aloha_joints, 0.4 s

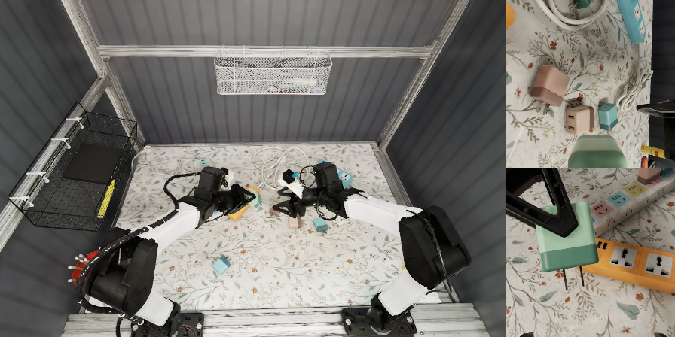R joints 22 96 56 -1 -44 -24, 340 -35 152, 23 85 -47, 94 -32 -12, 66. L joints -22 89 52 -2 32 -52, 347 63 157, 40 -74 -54, 3 -58 82, 26. Camera -114 66 874, 64 -2 -77, -3 -100 0
[-0.393, 1.547, 0.908, -0.036, 0.564, -0.914, 0.27, 0.390, 1.668, 0.970, -0.014, -0.760, -0.422, 0.69]

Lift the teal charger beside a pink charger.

[-0.361, 1.586, 1.103, -0.380, 0.304, -0.737, 0.00, 0.380, 1.485, 0.837, -0.176, -0.484, -0.256, 0.69]
